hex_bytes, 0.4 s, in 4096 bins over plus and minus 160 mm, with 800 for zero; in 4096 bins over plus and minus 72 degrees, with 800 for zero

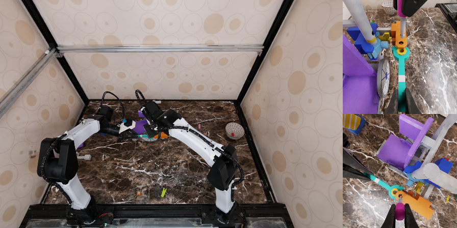R -89 663 450, -28 84 45, 84 -1 54, 14. L -186 736 455, 86 50 3, 3 2 -100, 10. Camera 888, 1 77 64, 100 -1 0

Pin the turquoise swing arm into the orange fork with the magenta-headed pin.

800800800800800800ED28387FC860800800800F52
